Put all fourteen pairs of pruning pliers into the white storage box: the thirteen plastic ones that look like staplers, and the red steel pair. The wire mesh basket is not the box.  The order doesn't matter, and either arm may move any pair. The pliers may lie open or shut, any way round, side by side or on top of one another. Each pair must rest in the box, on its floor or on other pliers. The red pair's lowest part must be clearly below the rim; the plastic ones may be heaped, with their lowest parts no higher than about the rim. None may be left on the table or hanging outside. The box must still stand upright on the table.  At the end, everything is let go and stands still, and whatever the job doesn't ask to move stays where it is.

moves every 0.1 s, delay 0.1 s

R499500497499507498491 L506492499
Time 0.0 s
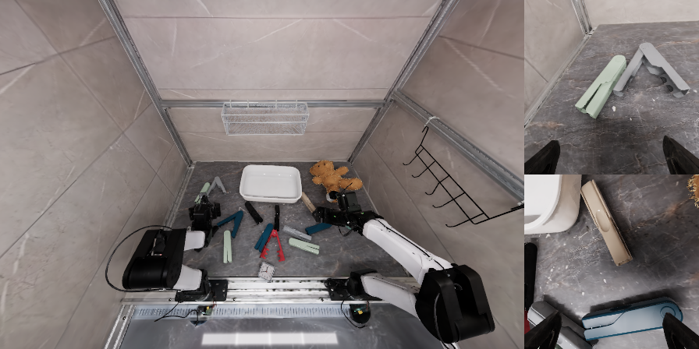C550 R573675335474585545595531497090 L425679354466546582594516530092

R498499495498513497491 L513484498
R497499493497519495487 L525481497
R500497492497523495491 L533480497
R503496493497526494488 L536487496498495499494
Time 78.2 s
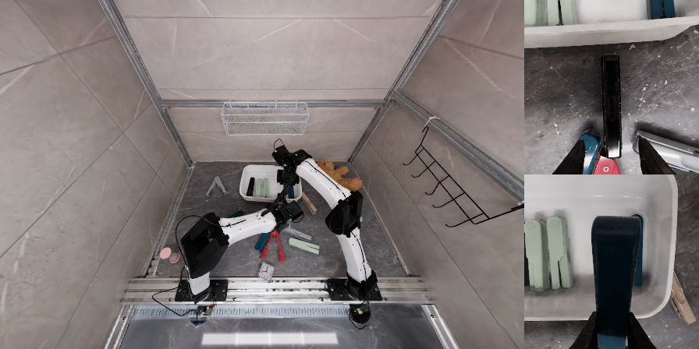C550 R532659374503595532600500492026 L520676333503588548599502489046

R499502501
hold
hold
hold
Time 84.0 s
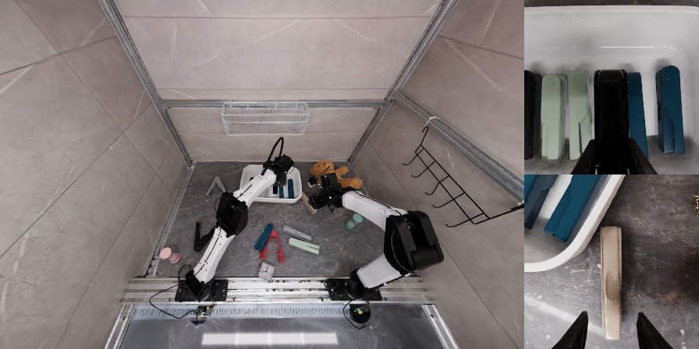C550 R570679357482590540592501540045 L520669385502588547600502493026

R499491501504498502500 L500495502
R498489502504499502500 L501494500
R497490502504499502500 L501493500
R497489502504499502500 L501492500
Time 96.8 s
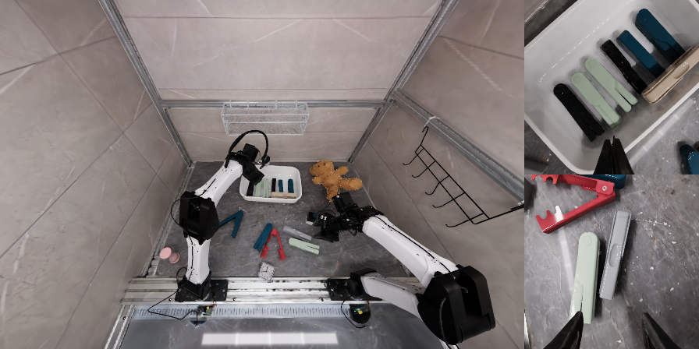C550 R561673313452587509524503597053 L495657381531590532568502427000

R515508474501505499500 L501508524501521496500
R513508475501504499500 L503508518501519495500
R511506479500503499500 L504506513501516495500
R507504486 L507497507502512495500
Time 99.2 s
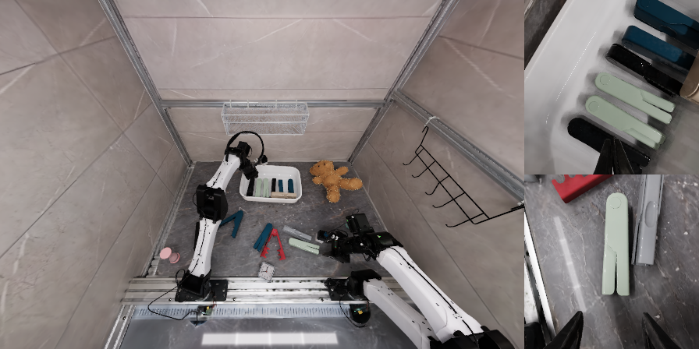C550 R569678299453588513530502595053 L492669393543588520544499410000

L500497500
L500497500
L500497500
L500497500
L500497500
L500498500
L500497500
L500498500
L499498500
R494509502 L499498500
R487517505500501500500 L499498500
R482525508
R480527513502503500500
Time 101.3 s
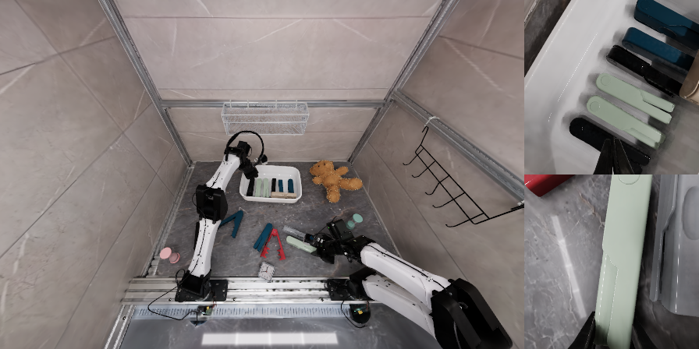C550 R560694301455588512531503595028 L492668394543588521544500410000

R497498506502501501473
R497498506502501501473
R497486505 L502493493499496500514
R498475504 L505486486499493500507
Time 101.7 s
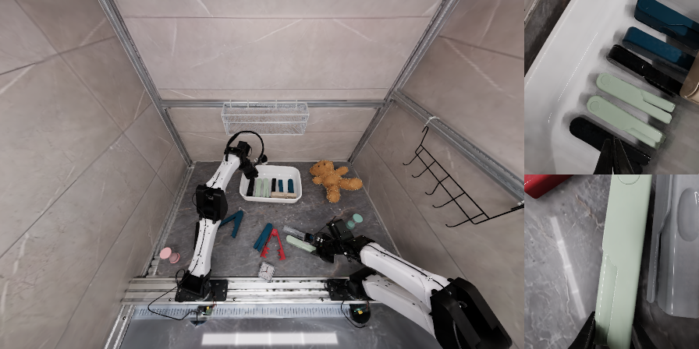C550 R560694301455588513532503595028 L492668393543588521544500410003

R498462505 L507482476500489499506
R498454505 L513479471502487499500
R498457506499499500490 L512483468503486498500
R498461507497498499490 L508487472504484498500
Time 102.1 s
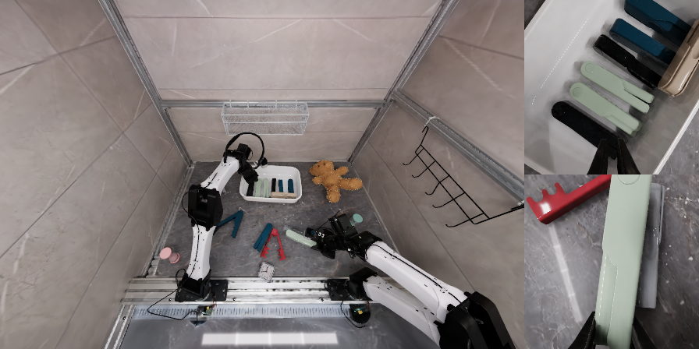C550 R558681306453586517532499595028 L493663381540589522552498415007

R496469515496497499490 L500494474504483499506
R492473521497496500490 L496497475503482499506
R490479528498496501490 L495498475503482499507
R487481531499495502490 L495497474503482499500
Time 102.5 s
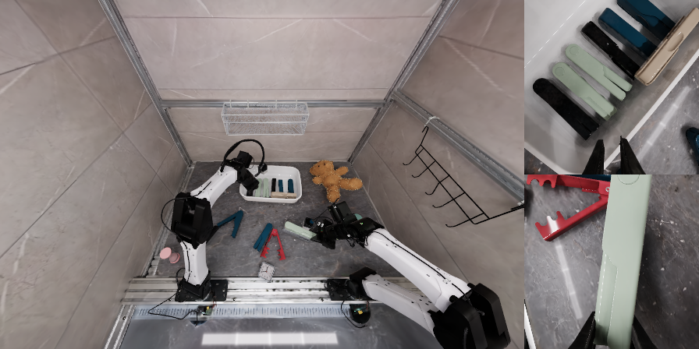C550 R556673313454588514531501595028 L492663368535589528564499423014

R485481534500495503490 L494497473503482499506
R483481536500495504490 L494498472503482499500
R482480536501495504490 L494499471502481499505
R481481535501494504490 L495500470502481499500
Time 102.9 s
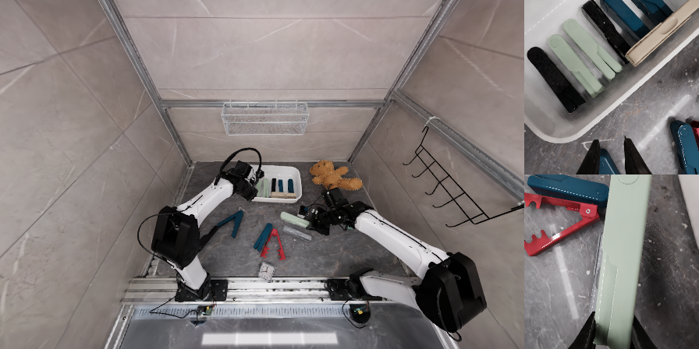C550 R552669325453588512528501596028 L489662356530589535575501434021

R480481534500494504490 L498501470502480499506
R479481532500494504490 L499502469502479499505
R477481530500494504490 L503503470501478499505
R476482528499494504490 L505504470501477499500
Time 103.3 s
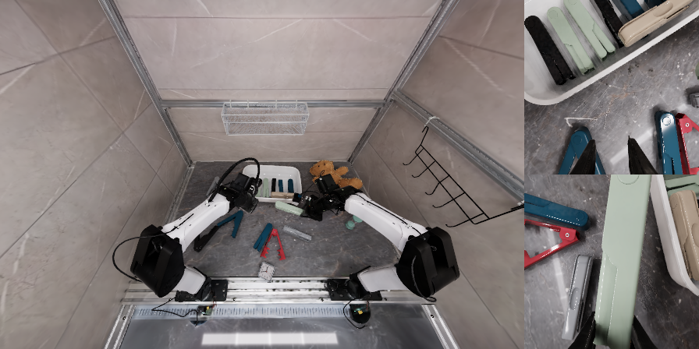C550 R545664339452587512524500597028 L490662341524588540585501447028

R473482526499494504490 L509506472501476499500
R470483525498494504490 L511508472501475500500
R469483523498494504490 L514509474501474500500
R468483522498494503490 L516509476501474501500
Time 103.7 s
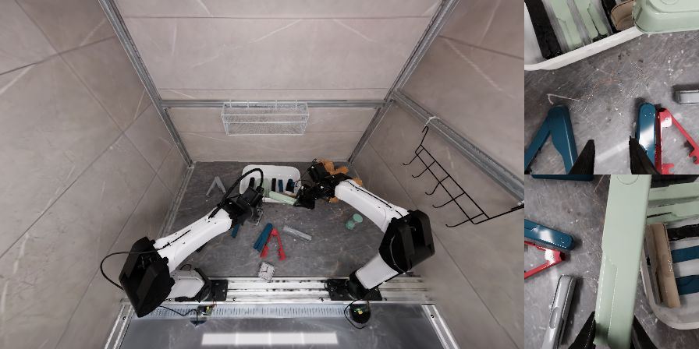C550 R537660350449586511520499598028 L496663330518587545593500462029

R467484520498494503490 L517511477500474501500
R466485518497495503490 L517514478499474502500
R466489517496495503490 L519517480499475503500
R466493516496496503490 L522515482500476503500
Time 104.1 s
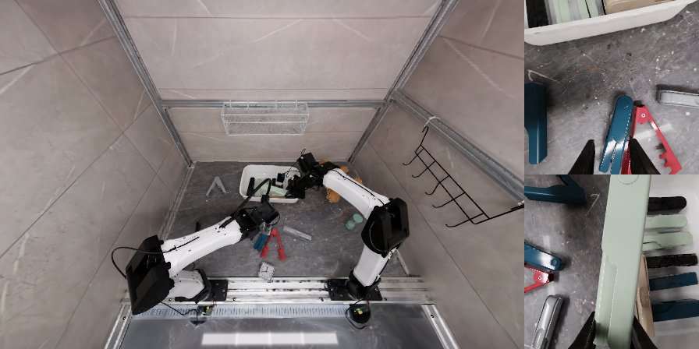C550 R526656360448585510515498599028 L505666321511588546598499479029

R466500516496496503490 L524513483501477503500
R465505515496496503490 L524513483501477503500
R465511515496496503490 L522515482501478504500
R466515515496496503490 L521517481501479504500
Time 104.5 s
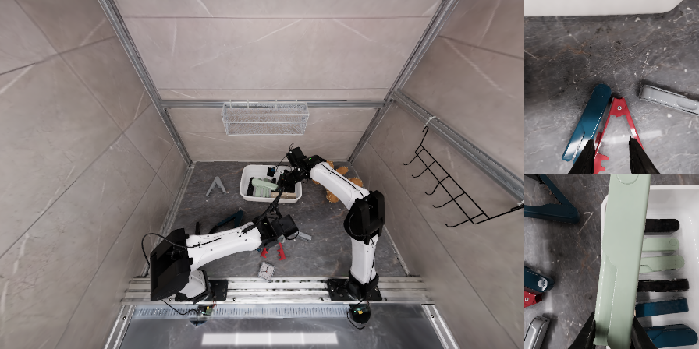C550 R516658366446584508513498599027 L514668315505588547600498493029

R470517514496496502490 L516518481502480505500
R475516512496497502490 L512517483502482505500
R480513509497497502490 L507516486502484506500
R487507502497498502490 L500512493502488506500
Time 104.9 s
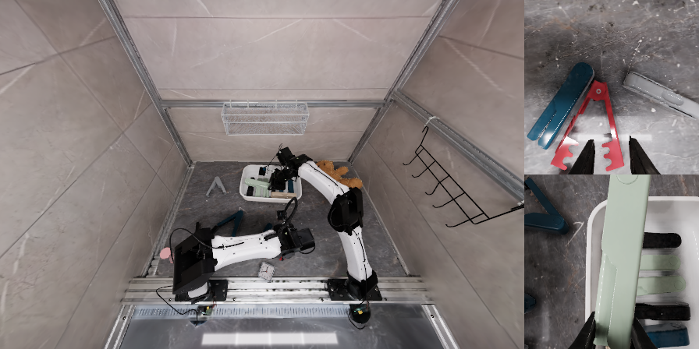C550 R508665372446584506510499599027 L523672307499589546600497508029

R489504502497498503490 L497511494502490506500
R489503502497498503490 L495511493502491507500
R488504504498498503490 L497511492502493507500
R490507503497498502490 L498512492502494507500
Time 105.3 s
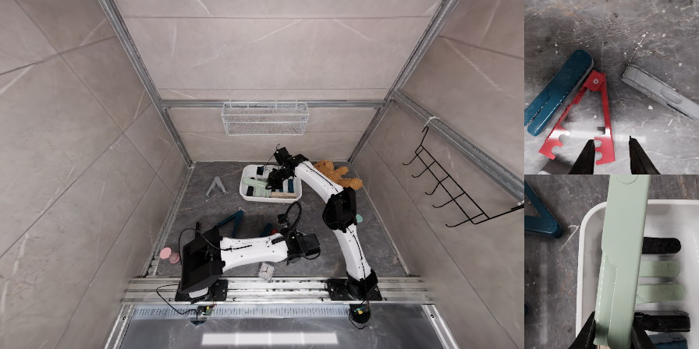C550 R506666375445583506510499600027 L524673305497589546599496515029

R491507500496498502490 L496512493503494507500
R491506501497497502490 L496511494503494508500
R491505500497497502490 L496511495503495508500
R492504500497497502490 L496510496502495508500
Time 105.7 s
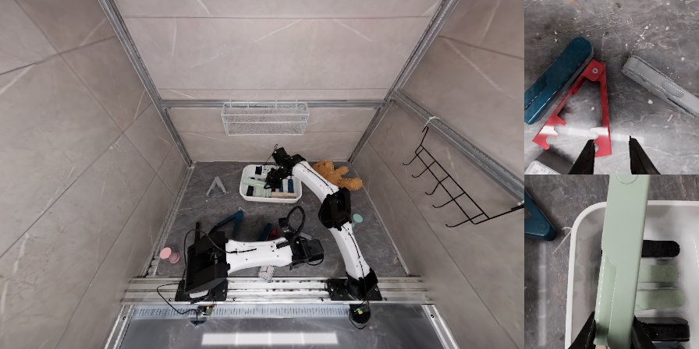C550 R504668377445583506509499600027 L525675302495589546598496519029

R493503497497498502490 L494509498502496508500
R495503494497498502490 L493508500502497508500
R496502493497498501490 L493508501503498508500
R496501493497498502490 L493508501503499508500
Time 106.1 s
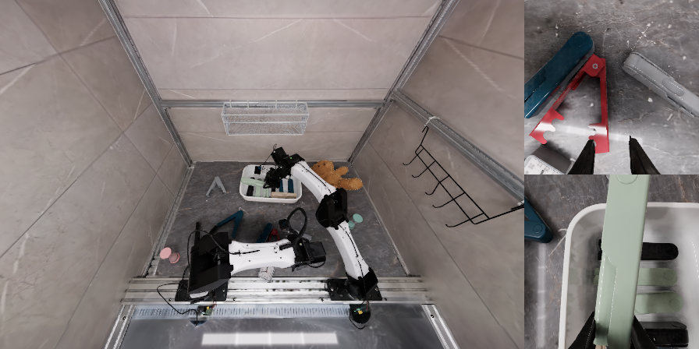C550 R504669378445583505509500600027 L525675302494589546598496521029

R496499494497498502490 L493509501503499508500
R497499495498498502490 L493509501502499508500
R497500495498498501490 L494507501502500507500
R498500497 L495503501501500504500
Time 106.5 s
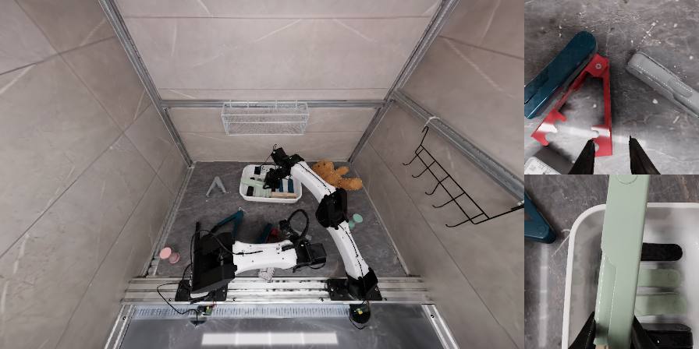C550 R503669377444583503508502600027 L524677302489588547598501521029

R498500498 L498499501
hold
hold
R501502500
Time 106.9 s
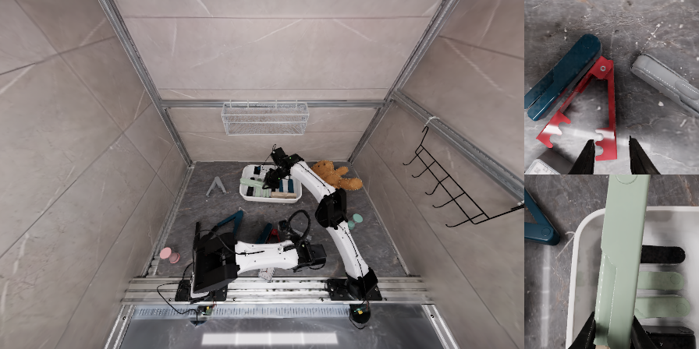C550 R502669376444583502508503600027 L524677302488587547598502521029

hold
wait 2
R509505499500499498490 L499510504500499500506
R518509496500498496490 L499520508500499500506
R522518495500497494490 L497530514
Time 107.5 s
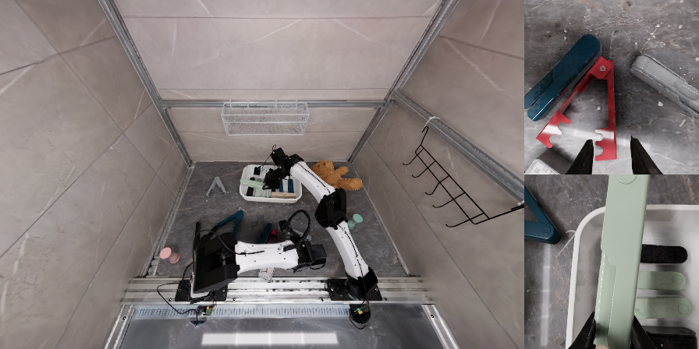C550 R504674374447585497505506600027 L524679302488587547598502522034

R522517495502496493490 L495538518
R513506504506497495490 L496537521
R505501509508498496490 L499533520
R500497510508500498490 L502525516
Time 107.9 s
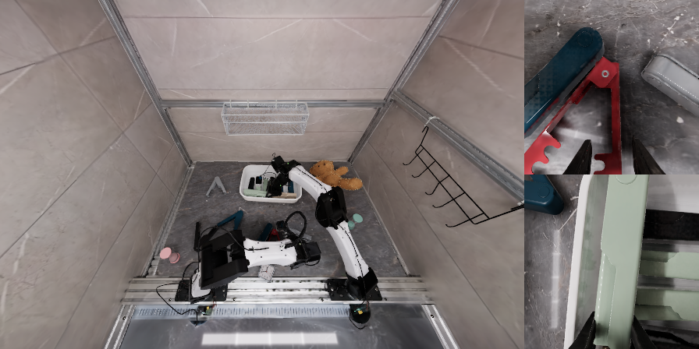C550 R507682372451587494501508600027 L522689307486587547597504523034

R500500510507501499490 L501520513
R501499508505501499517 L501513509500500498466
R502499505504501499517 L500509506500500499466
R502497504503501499515 L499506504500500499486
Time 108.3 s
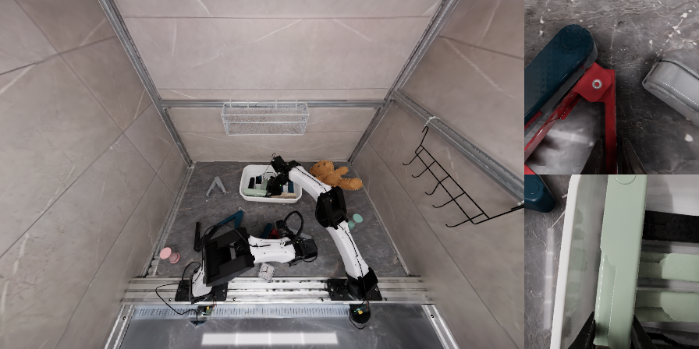C550 R507683373451587497502505600043 L523692309487587547597502523009

R502497503503501498500 L498506503500500500493
R503497502502501498500 L498506503500500500493
R503497502502501498500 L497506503500500500492
R505488502 L497494503
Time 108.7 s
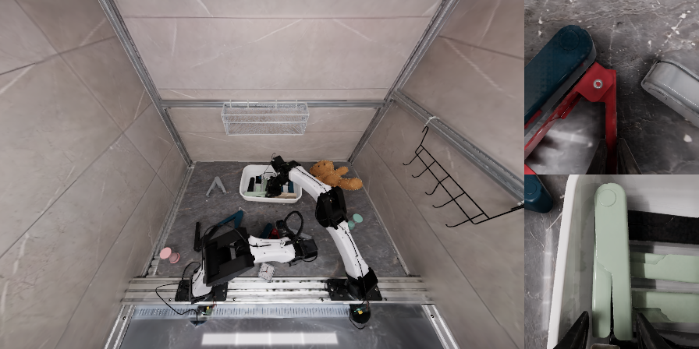C550 R507683374452587497502504600043 L523692309488587548597502522009

R507478501 L496481503
R510466500 L495467503499500500492
R513457500 L496453504500502500493
R521457498 L497441506500505498492
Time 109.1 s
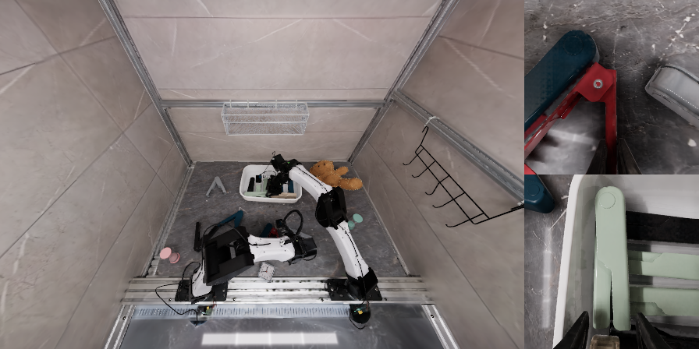C550 R507678374452588498501503600043 L521689310485587547597504523009

R528460496500502500500 L495436509500507497492
R526469497 L493451506500506498492
R519477498 L494468502499504500492
R510487497 L498482498499503500492
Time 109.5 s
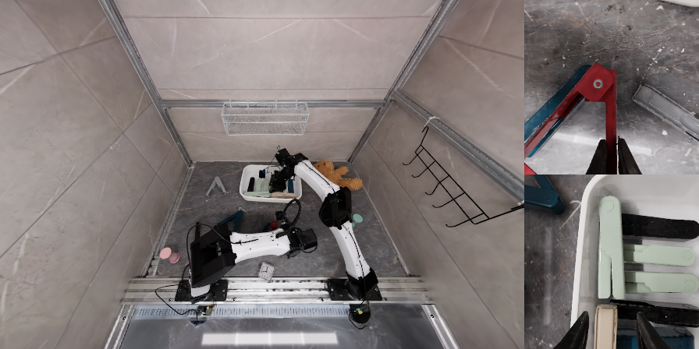C550 R513669374452588500503501600043 L520677313489587548598503518009

R506495496 L500486497
R505495495 L502485498
R504494496 L502485498
R504494497 L503486498
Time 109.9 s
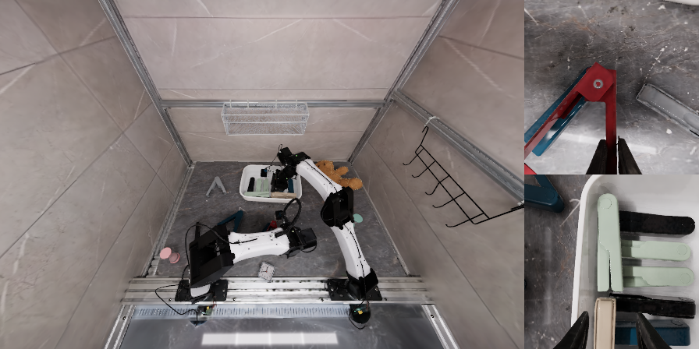C550 R514669373453588499503503600043 L519676313488587548598504517009

R502492498 L503488499500501497492
R501493499 L503493499
R500496500 L501498499
hold
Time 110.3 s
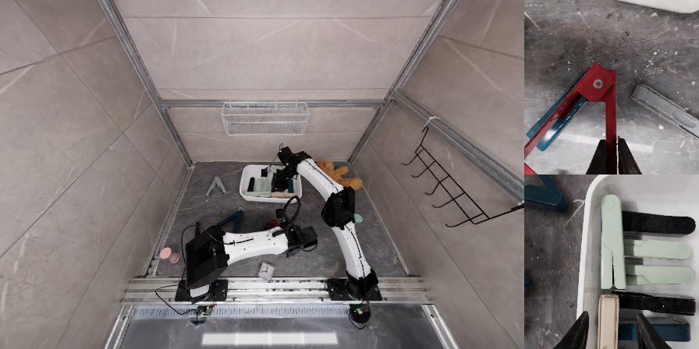C550 R514667373452588500503502600043 L520673313490587548599502516009

R499502500
R499502500
R499502500
R499502500
R499502500
R500502501
R500502501
R500502501
R500502501
R511498499500501500500 L495490507500502500492
R522494497500502501500 L490478514500505500492
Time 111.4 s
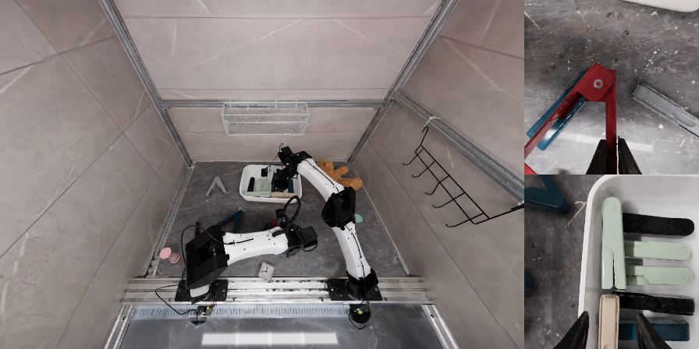C550 R514667372452588499503503600043 L520673312491587548599502516009

R532491495501504501500 L484470522500507500492
R536482497504504503500 L480467528500509500492
R534478499506504504500 L480473531500511501492
R531481499507504505500 L481479532500513502492
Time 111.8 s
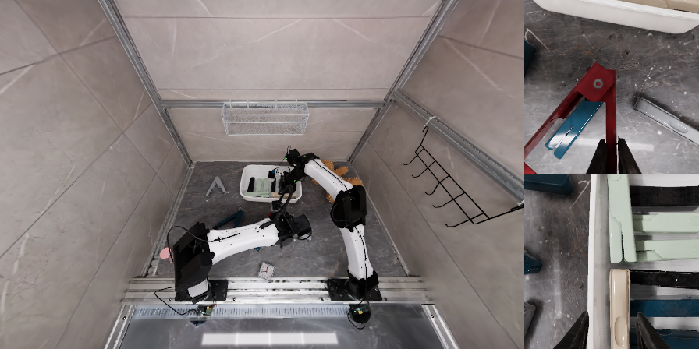C550 R527667369453588498508507599043 L514663321495587549599500511009

R531489496505504504500 L482485534499514502492
R531495493504504504500 L485489536499515501492
R530496492505504504500 L488491538500515500492
R528496490505504504500 L491492539500516499492
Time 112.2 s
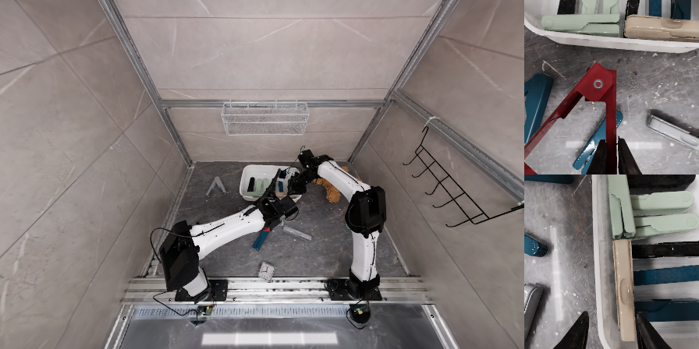C550 R539667364450587501515507599043 L505659333497588547600504499009

R525496486506505504505 L495492541501516498493
R522496484506505504505 L498490543502517497492
R519498479506505504500 L503488546503517497492
R515498479506506504500 L506488548503517496492
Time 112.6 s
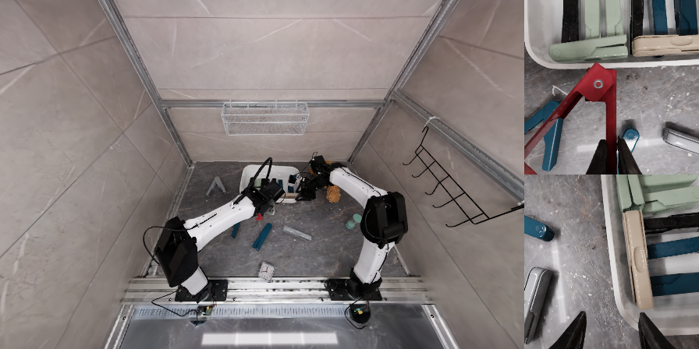C550 R547667357449586505519506598047 L500657344502589546599504489009

R510499476505506504500 L509493550502517497492
R507499475505507503500 L509499550501516498492
R503500474505507503500 L510502550501516498492
R502501473504507503500 L511503550501516498492
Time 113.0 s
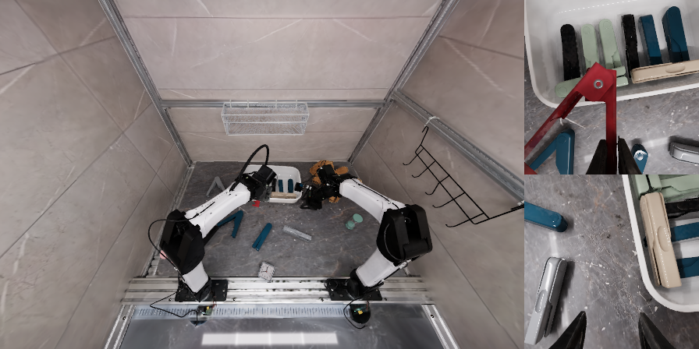C550 R551668346447584509524505597047 L500655358508589546597503477009

R499502474504507503500 L512505550501516498492
R497503474504507503500 L512507549501515498492
R495505472503507503500 L512511547500515498492
R495505472503507502500 L510514545500514498492
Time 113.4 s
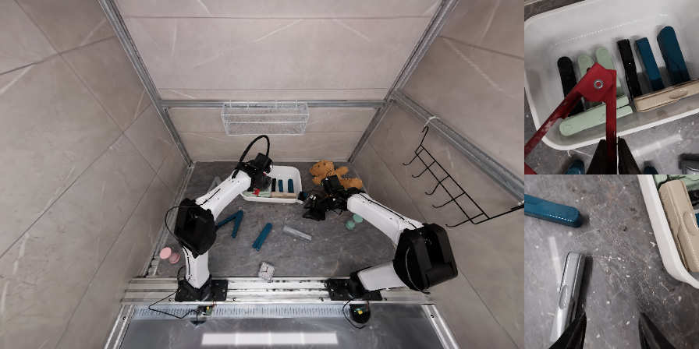C550 R551670334445583513529504596047 L501655373515588545594502465009

R496507474503507502500 L509517545500514498492
R498508475504507501500 L509519544499513498492
R501510478504508500500 L508521541499512498492
R502510482503508500500 L507521535499511498492
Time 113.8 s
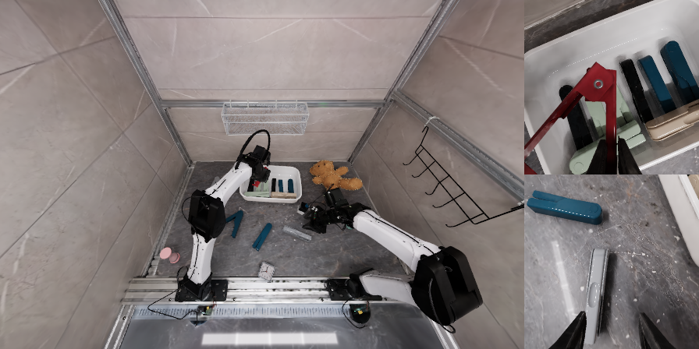C550 R550673323444581516532504594047 L502659387519588544590503456009

R502509488503507500500 L505521526499510499492
R502506497503506500500 L505516517499508499492
R503507499503505499500 L505514515499506498492
R504507501503505499500 L504514515499505498492
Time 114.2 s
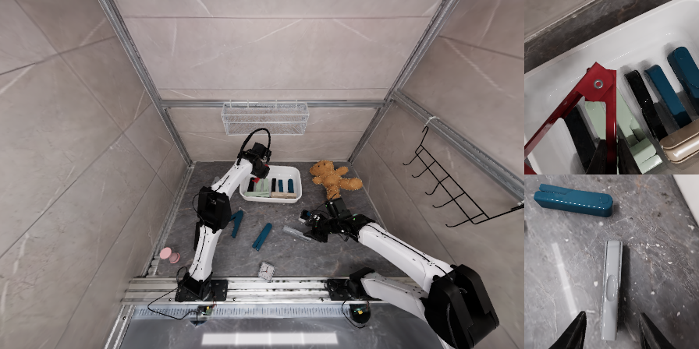C550 R551675318444581518536504593047 L502662393521588542586503449009

R505508499503504499500 L503514516500504497492
R505507499503504499500 L502516515499504498492
R504505501504503499500 L502517513499504498492
R504505502503503499500 L503515514500504497492
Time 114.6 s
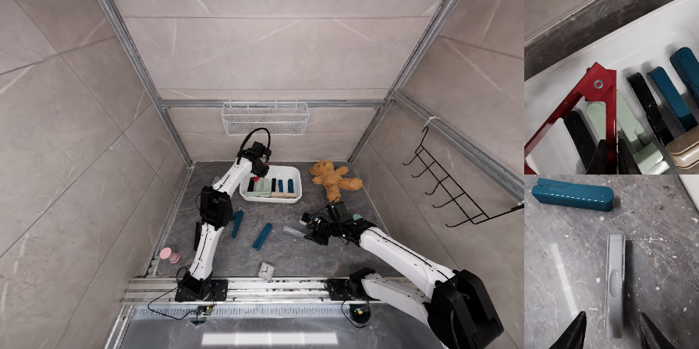C550 R552677316444581519538504592047 L501664396523588541585503447009

R504505502503503499500 L503515513499503497492
R505506502503504499500 L503514513499503497492
R504504502503503499500 L504512512500502497492
R503502504503503499500 L503512507499502498492
